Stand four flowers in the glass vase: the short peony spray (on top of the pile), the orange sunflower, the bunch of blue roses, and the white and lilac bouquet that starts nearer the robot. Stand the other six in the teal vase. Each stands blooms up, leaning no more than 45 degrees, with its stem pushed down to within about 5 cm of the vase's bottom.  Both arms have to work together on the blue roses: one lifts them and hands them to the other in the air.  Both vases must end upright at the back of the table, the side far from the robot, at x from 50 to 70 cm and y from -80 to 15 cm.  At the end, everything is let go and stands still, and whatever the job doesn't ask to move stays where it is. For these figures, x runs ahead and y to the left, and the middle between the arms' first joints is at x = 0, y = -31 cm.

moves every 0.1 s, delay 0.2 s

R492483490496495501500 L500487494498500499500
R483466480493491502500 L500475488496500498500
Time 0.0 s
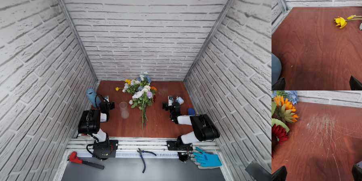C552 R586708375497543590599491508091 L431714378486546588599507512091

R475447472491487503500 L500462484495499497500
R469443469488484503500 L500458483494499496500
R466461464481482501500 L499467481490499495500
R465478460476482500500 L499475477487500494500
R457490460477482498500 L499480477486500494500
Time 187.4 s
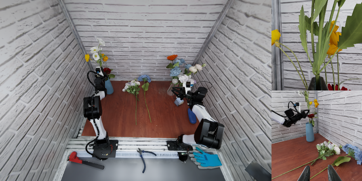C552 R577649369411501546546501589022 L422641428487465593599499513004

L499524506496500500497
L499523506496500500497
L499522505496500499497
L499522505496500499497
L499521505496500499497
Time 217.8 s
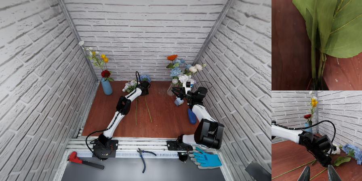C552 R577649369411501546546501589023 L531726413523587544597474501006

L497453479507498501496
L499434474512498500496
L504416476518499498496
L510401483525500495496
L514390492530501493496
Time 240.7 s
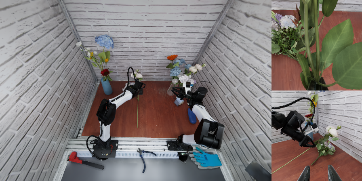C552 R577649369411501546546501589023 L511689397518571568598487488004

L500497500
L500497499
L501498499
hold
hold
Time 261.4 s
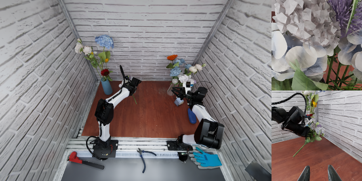C552 R577649369411501546546501589023 L485679401481563576593486535005

L453413487535507506496
L455413484535509506496
L457413482535511506496
L458413481535512506496
L460420487536513507496
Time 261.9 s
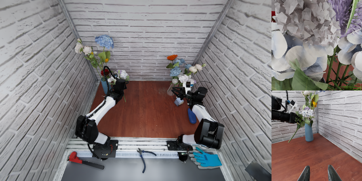C552 R577649369411501546546501589023 L464653393484532593596484523005

L462428493537515508496
L464440504538517510496
L466446510539519511496
L469447513541520512496
L472447512542521513496
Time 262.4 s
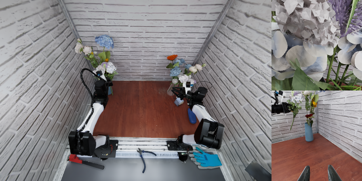C552 R577649369411501546546501589023 L440631392490497599598485510005

L479451510539520512496
L486449506537518511496
L496449508533515509496
L500455510528512508496
L503470516521509506496
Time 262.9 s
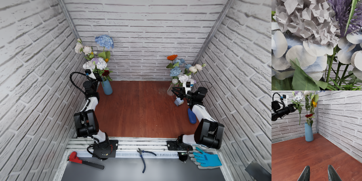C552 R577649369411501546546501589023 L422626405505466594599492492005

L500484522514506504496
L500489512510503503496
L502489502508502502496
L505485492508502502496
L505483490508502502496
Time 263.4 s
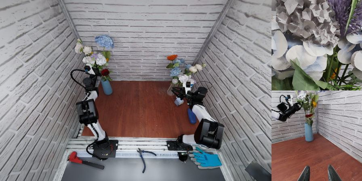C552 R577649369411501546546501589023 L420622416514454587599498483005

L505484491507502501496
L504485492507502501496
L503487493506501501496
L503490494505501501496
L501496497
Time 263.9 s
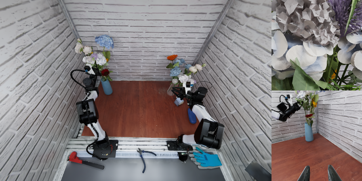C552 R577649369411501546546501589023 L421620415516450585598500482005

hold
L500502501
L499503502
L499503502
L499503502
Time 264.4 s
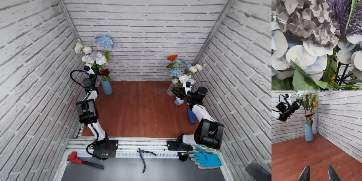C552 R577649369411501546546501589023 L422617413517447583598502481005

L499503502
L499503502
L499503502
L499503502
L499503502
L500502501
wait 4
L499508500499500500496
L498516500498500500496
L497525500
L497534499498501500496
L497537499499502500496
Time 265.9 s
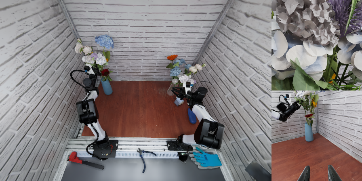C552 R577649369411501546546501589023 L421619414517448584598501481005

L498534497
L500529496502503501496
L502526495502503502496
L502525497502504502496
L502527499500504502496
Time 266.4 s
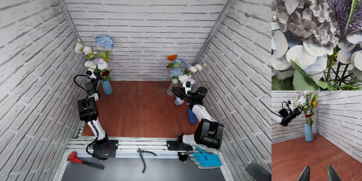C552 R577649369411501546546501589023 L421632415518450585598500479005

L502528500499504502496
L502528501498503502496
L501528500497503502496
L501527500497504502496
L500529500497504501496
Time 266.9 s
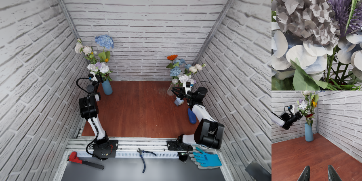C552 R577649369411501546546501589023 L422642417524452585597502474005

L500531501496504501496
L499535503494503501496
L499542506491503500496
L497548509488502499496
L496554511486502499496
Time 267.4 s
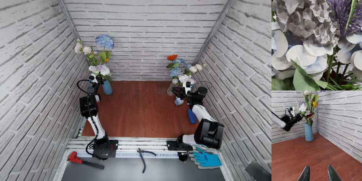C552 R577649369411501546546501589023 L423646415530451582595506469005

L495559513484502498496
L495561512483502499496
L494565512482502499496
L494570512481502498496
L494570512481502498496
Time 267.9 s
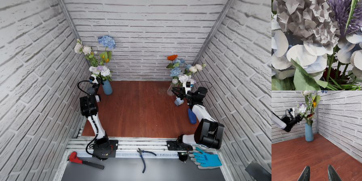C552 R577649369411501546546501589023 L423647415532451581594507468005

L493569512481502498496
L493569512481501498496
L493569512481501498496
L493569512481501498496
L493569511481501498496
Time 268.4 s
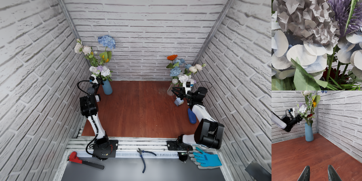C552 R577649369411501546546501589023 L423648416533451581594508466005

L493568511481500498496
L493568511481500498496
L493568511481500498496
L493568511481500498496
L493568511481500498496
L493568511481500498496
L493568511481500498496
L500500500500500500496
hold
L500502501
L499504501
L500495502498500499496
L499486502497500499496
L498478502496499498496
L498471500497499498496
L499467497498498498496
L499464496499498498496
L498472496499497498496
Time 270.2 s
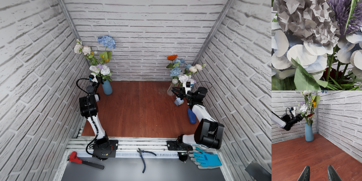C552 R577649369411501546546501589023 L423646417533456584594504465005

L497479496499497499496
L497492497499497499496
L497500497499497500496
L498506496
L498512496500497501496
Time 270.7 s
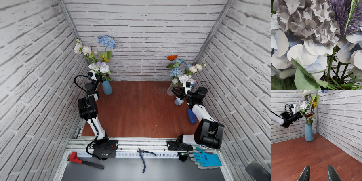C552 R577649369411501546546501589023 L423643418531460586594500466005

L498516496500498501496
L497518497500498502496
L496521497
L496525498500499502496
L497525497
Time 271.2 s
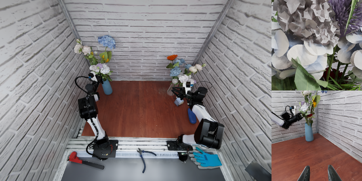C552 R577649369411501546546501589023 L423647418531463587594499466005

L498524497501500502496
L499519496
L500515497
L501509497
L500503496
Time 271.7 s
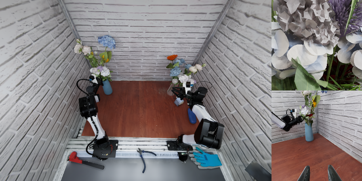C552 R577649369411501546546501589023 L421655418531464588594499466005

L500502496
L500502497
L499502498
hold
hold
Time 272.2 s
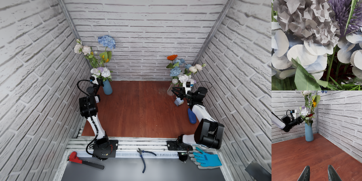C552 R577649369411501546546501589023 L422656418532464588594500466005

hold
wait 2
L502507500499501502496
L504514500499503503496
L505519500499503504496
L506521500499504505496
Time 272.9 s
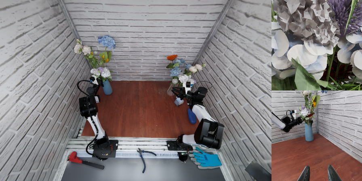C552 R577649369411501546546501589023 L422657417532464587594502466005

L506518500499504505496
L505514500499504505496
L505515501499504504496
L505517502498504504496
L505515503497503503496
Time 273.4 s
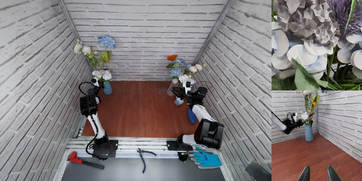C552 R577649369411501546546501589023 L423664417536466587593506463005

L504513504496503502496
L504512505495503500496
L504512505495503500496
L504512505495503500496
L504512505495503500496
L504511505495503500496
L503511504495502499496
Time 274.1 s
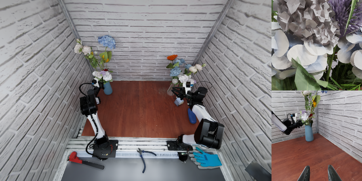C552 R577649369411501546546501589023 L423665417538465586592509463005

L501510503496501499496
L500510503496501499496
L499509503496500499496
L500509503496500499496
L499508502496500499496
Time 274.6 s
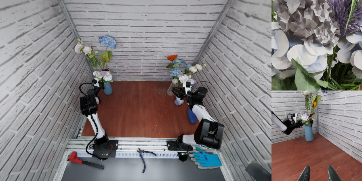C552 R577649369411501546546501589023 L424665417540466585591510461005

L499508502497500499496
L499508502497500499496
L500507502497500499496
L500507502497500499496
L499507501497500499496
L499507501497500499496
L499506501497500499496
L500506501
L500506501
L500506501
L500505501
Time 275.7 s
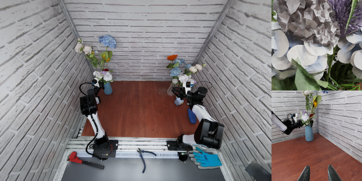C552 R577649369411501546546501589023 L423666417540467585592510461005

L500505501
L500505501
L500505501
L499505501
L499505501
L499505501
L500505501498500499514
L500505501498500499512
L500505501498500499509
L499503500
L499503500
L499502500
L499502500
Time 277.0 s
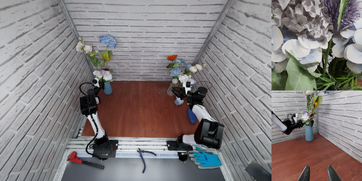C552 R577649369411501546546501589023 L423666417540468586591511461016

L499503500
L496504494497500498500
L494506488495500499500
L491507478493500500500
L490505472492501502500
L485501464492501503500
L483494458493501504500
L481476449499501507500
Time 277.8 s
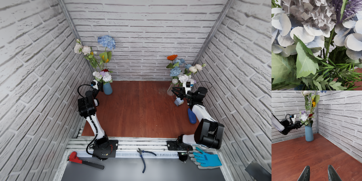C552 R577649369411501546546501589023 L420673411540478589592505460016

L480446445509501512500
L484434447513499515500
L489439450511497516500
L497446456507493514500
L500448462505490513500
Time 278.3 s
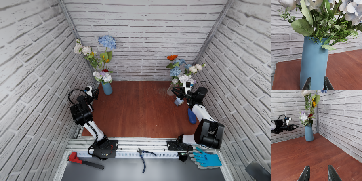C552 R577649369411501546546501589023 L410681393539498592591490461016

L500450467503486512500
L497452471501482512500
L494458482504485511500
L491463492507488512500
L488468499510492511500
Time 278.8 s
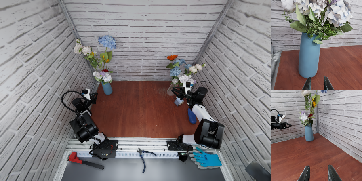C552 R577649369411501546546501589023 L413675378531511595595487471016

L489465501512493512500
L489459502515495514500
L490456503516495515500
L492455502517496515500
L494457503516497514500
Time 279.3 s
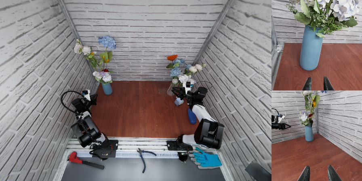C552 R577649369411501546546501589023 L412677376526518595596483477016

L495463503514499512500
L496472503511499509500
L497478503509500507500
L499484502507500506500
L500488501505501504500
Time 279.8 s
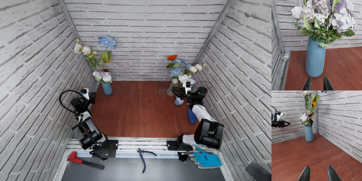C552 R577649369411501546546501589023 L410670376522511597598493479016

L500492501504501503500
L500496500
hold
L501502500
L502503500
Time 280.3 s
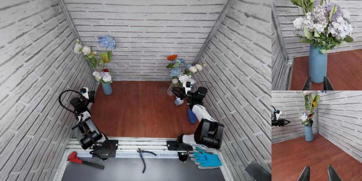C552 R577649369411501546546501589023 L409666377521506598598499479016

L502504500
L501504500
L501504500
L501504500
L500504500
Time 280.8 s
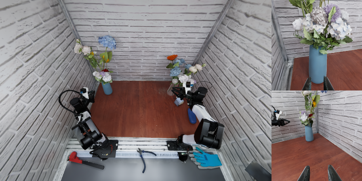C552 R577649369411501546546501589023 L410665376522505597598500478016

L500504500
L508483511492496499500
L516463522485492500500
L522445529482489502500
L521444527479486504500
L514465527473483501500
L510482530469481499500
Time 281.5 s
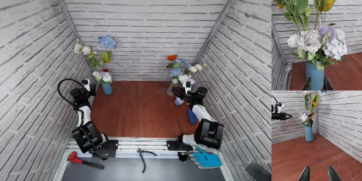C552 R577649369411501546546501589023 L417648385520511597598501480016

L508495538468482499500
L507501541468483499500
L503509538472485499500
L500513533477486499500
L497523526482489500500
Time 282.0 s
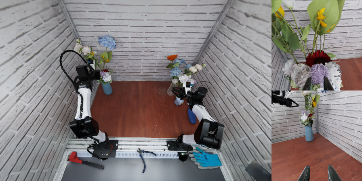C552 R577649369411501546546501589023 L426628403507535594600500492016

L497526525486492500500
L497523514490494500500
L498514506494496500500
L499505498497497500500
L500498498
